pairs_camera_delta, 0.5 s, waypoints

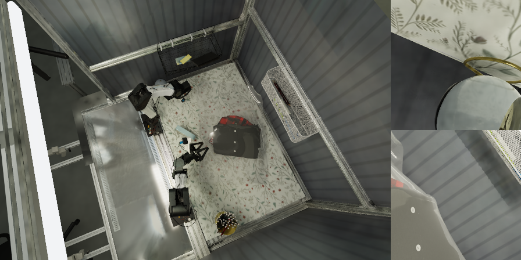R 49 96 1182, 82 -56 9, 29 28 -92, 90. L -183 -299 1440, -37 -37 85, -67 74 3, 94. Camera 1375, 0 -29 -96

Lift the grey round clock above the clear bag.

R: position x=-2 y=-5 z=-7 rotation rx=+2.2 ry=-0.1 rz=+0.3 grip=-1 | L: position x=-6 y=-2 z=-1 rotation rx=+0.2 ry=-1.4 rz=+0.1
